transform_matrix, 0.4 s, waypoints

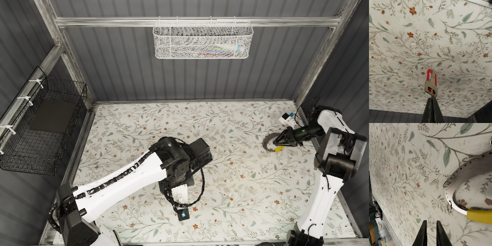R 417 -354 77, 11 70 -70, 14 -71 -69, 14. L 173 89 203, 16 4 -99, -22 98 1, 2. Camera -121 56 884, 63 0 -77, -2 -100 -1
right matrix: 0.984 0.145 0.108 0.417 0.028 -0.712 0.701 -0.354 0.178 -0.687 -0.705 0.077; gripper: 0.014
left matrix: -0.962 -0.220 0.158 0.173 -0.216 0.975 0.044 0.089 -0.164 0.008 -0.986 0.203; gripper: 0.002

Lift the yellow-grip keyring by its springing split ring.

right matrix: 0.992 0.094 0.088 0.414 0.001 -0.688 0.726 -0.361 0.129 -0.720 -0.682 0.067; gripper: 0.015
left matrix: -0.963 -0.221 0.157 0.173 -0.216 0.975 0.045 0.089 -0.164 0.010 -0.986 0.203; gripper: 0.000
